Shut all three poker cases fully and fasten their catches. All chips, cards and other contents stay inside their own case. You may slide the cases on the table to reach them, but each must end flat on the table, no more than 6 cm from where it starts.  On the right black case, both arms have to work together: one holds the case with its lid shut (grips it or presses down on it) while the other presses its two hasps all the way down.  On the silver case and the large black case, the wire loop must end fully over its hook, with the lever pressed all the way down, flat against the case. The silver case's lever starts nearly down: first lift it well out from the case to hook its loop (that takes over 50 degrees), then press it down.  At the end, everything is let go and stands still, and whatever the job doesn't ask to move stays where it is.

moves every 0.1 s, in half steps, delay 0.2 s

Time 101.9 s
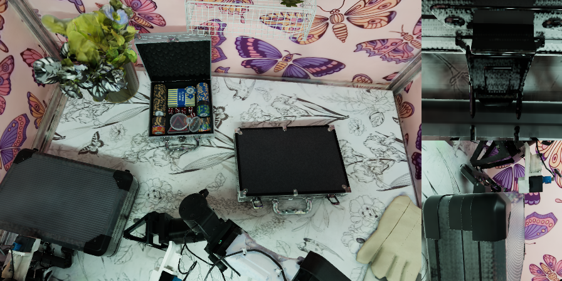C565 R454663265404527490472404508082 L393687249508589546598502479044

L498498501500500500495
L498498501500500500495
L498498501500500500495
L498498501500500500495
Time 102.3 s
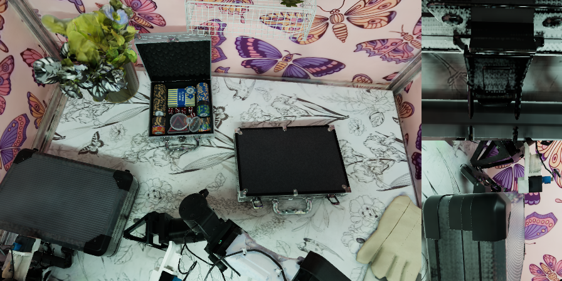C565 R454663265404527490472404508082 L394687249509589546598501480037

L498498501500500500495
L498498501500500500495
L498498501500500500495
L498498501500500500495
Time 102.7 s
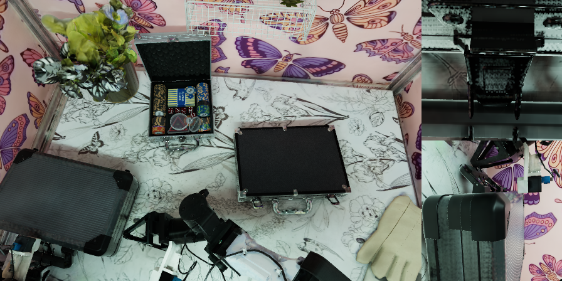C565 R454663265404527490473404508082 L394687249509589546598501480030

L500498500500500500495
L500498500500500500495
L500498500500500500495
L500498500500500500509
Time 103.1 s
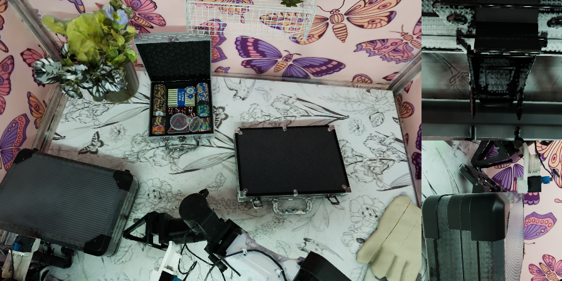C565 R454663265404527490473404508082 L393687249508589546598501480027

hold
hold
hold
L500498500500500500514
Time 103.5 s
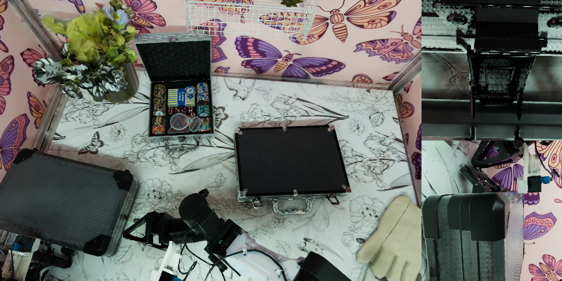C565 R454663265404527490473404508082 L393687249508589546598501480027

L500498500500500500509
hold
hold
hold
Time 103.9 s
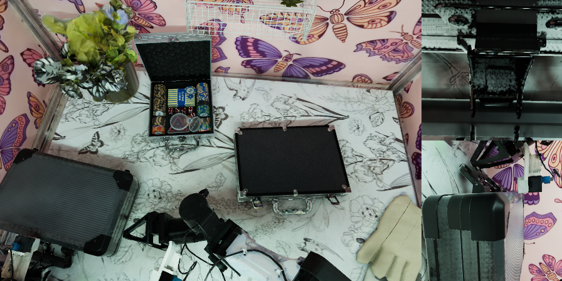C565 R454663265404527490473404508082 L393687249508589545598501480038

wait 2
L499500504
L500500506
L499500504
hold
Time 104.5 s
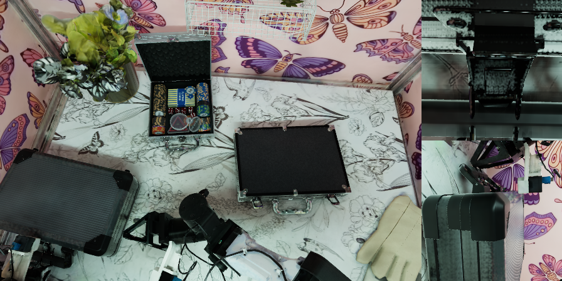C565 R454663265404527490473404508082 L394687250509589545598501479037

hold
hold
hold
hold
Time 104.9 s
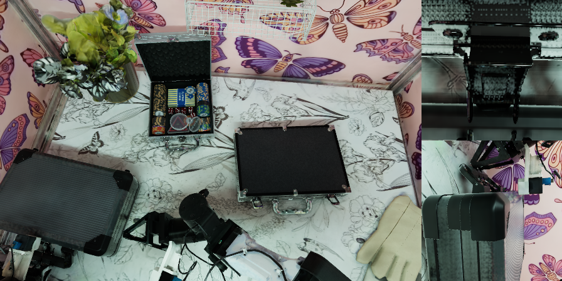C565 R454663265404527490473404508082 L394687250509589545598501480037

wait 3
L498502501501500502495
L500502500500500500495
L502502499500500500495
L504502499500500500495
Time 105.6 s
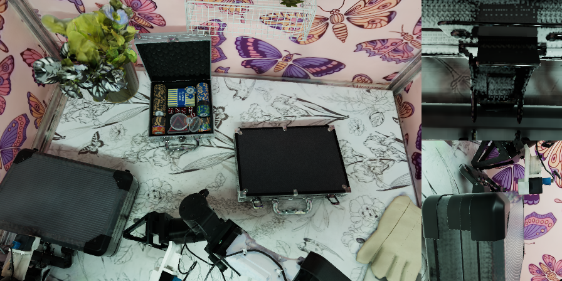C565 R454663265404527490473404508082 L393687250508589546598502480034

L504502499499500498495
L502502499500500500495
L500502500500500500495
L500502500500500500495
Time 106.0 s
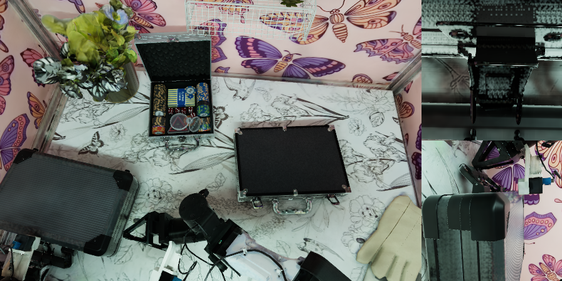C565 R454663265404527490473404508082 L394687250508589546598501480028

L500502500500500500495
L500502500500500500509
hold
hold
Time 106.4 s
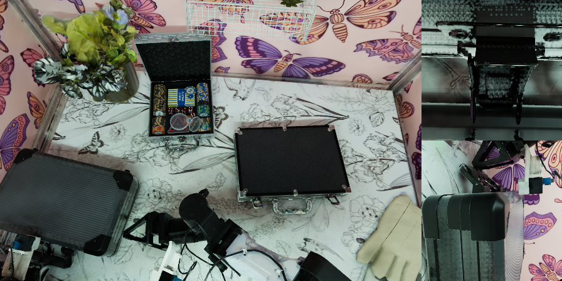C565 R454663265404527490473404508082 L394687250508589546598501480027

hold
L502492506
L503484509
L502470510
L502456510
L503440509
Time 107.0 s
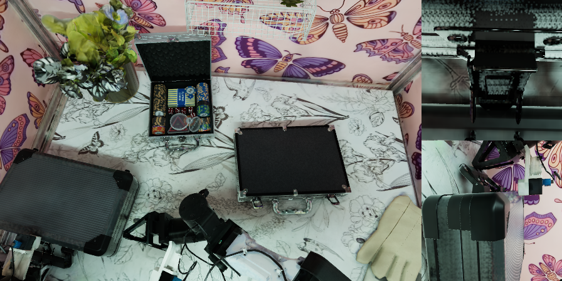C565 R454663265404527490473404508082 L394687250507589544598502480027

L504428511507500495500
L504422518509500495500
L506422521509500495500
L507428531509498495500
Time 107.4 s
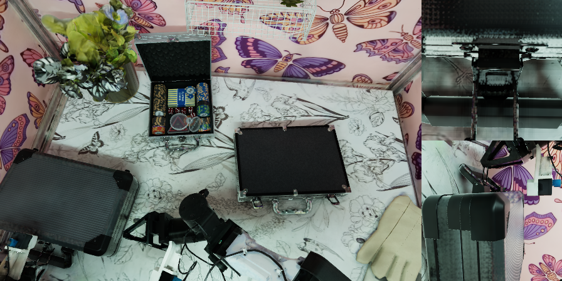C565 R454663265404527490473404508082 L393681250507590542598503479027

L509434537509496495500
L509444543509494495500
L510454545507492495500
L510466545507492495500
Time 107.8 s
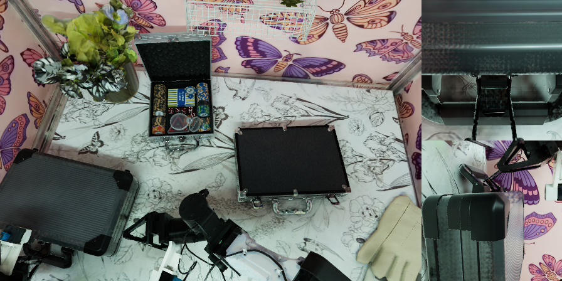C565 R454663265404527490473404508082 L394673253508590542597503476027

L507474542507490495500
L505478530507490495500
L502478523507492495500
L502478518509494495500
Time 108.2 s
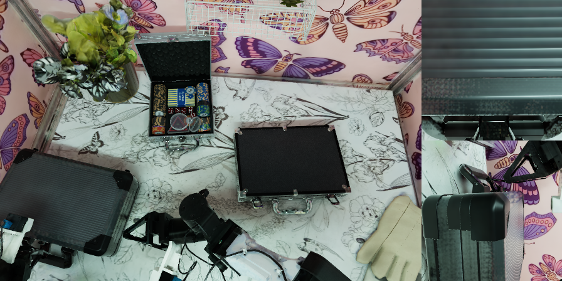C565 R454663265404527490473404508082 L395671258508590542597503477027

L501478515509496497500
L503478514509498497515
L503480514508498497515
L502482510506500498509
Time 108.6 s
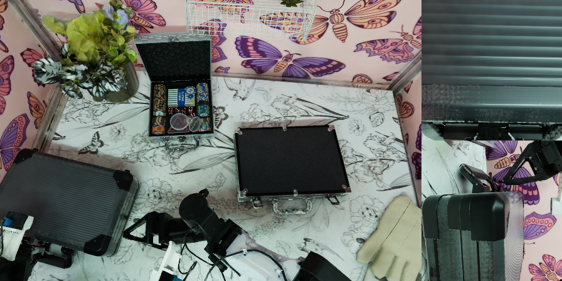C565 R454663265404527490473404508082 L396671259508590543598502479030

L501490504
hold
L503502497
L498504484
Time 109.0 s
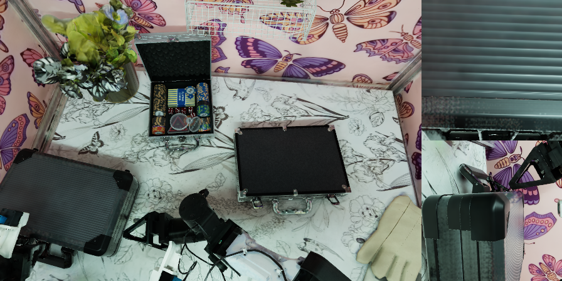C565 R454663265404527490473404508082 L396668261508588546598502480041

L495506474
L493506470
L498506477
L501506480500506500500
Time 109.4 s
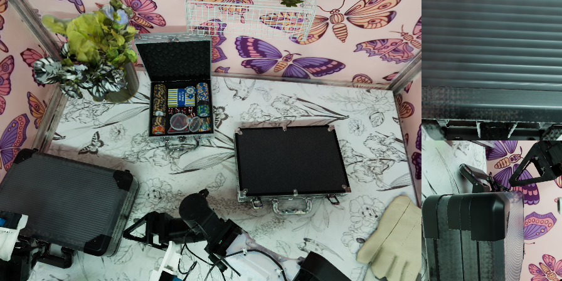C565 R454663265404527490473404508082 L395668259508588546598501481041

L502506482
L501508478
L503510478
L503510478
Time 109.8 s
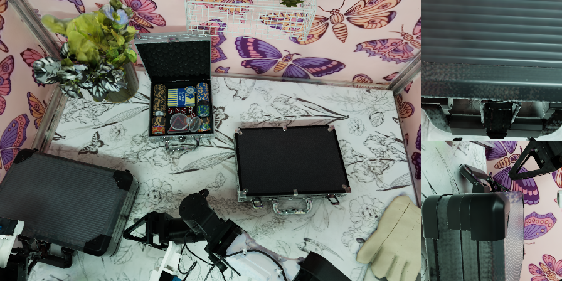C565 R454663265404527490473404508082 L394668256507588546598502481041

L506510483497506499500
L509510488497506499500
L508508493
L508510493
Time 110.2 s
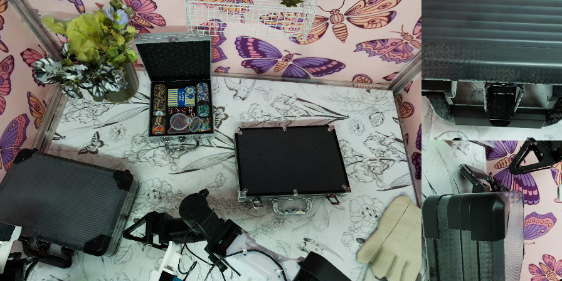C565 R454663265404527490473404508082 L393668254506588547598503481041

L508510493
L506510493
L506510493
L507508495
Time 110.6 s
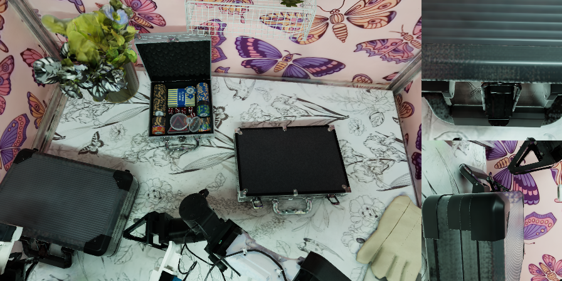C565 R454663265404527490473404508082 L393668254507588546598503479042

L507508495
L505506496
L501504497
hold
